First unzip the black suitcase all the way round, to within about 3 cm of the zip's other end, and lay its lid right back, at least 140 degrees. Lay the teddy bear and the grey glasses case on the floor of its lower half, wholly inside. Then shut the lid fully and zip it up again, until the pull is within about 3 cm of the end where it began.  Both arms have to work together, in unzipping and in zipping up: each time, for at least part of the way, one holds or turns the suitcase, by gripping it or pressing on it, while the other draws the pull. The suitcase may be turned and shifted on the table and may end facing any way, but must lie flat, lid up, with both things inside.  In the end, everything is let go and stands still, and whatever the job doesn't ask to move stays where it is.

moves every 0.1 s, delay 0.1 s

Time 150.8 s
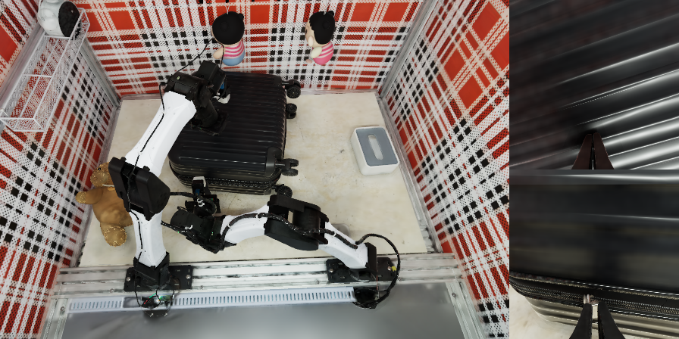C560 R457710358494516599600498507008 L468679386510596525592500461000

R496502499499497496493 L485554465472499513500
R496502499499497496493 L485553465472499513500
R497502499499496496514 L485553465472499513500
R497502499499494496508 L485553465472499513500
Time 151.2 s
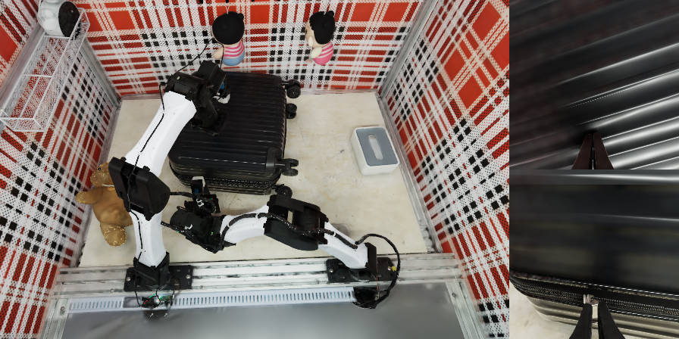C560 R456710358493516598600496508009 L468679386510596525592500461000

R499502496500492498514 L485554465472499513500
R505499493501494505506 L485554465472499513500
R509495489500495510508 L489542473478499510500
R512485489500497514500 L492529481485499507500
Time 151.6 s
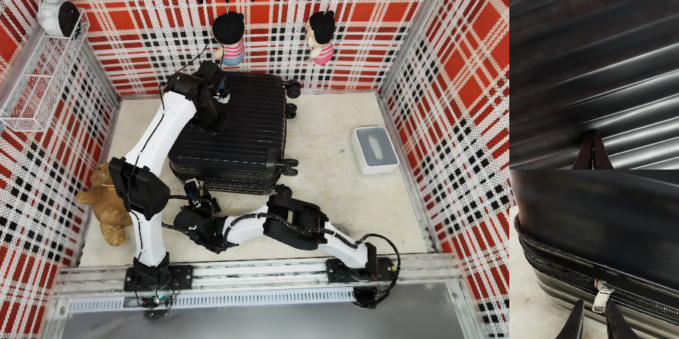C560 R454715357482522596595480522024 L468679386510596525592500461000

R511475491500500518500 L492528482485499507500
R510472490500500519500 L496516490492499504500
R510474488499499518500 L499504498498499501500
R512480489499501517500 L499503498499499501500
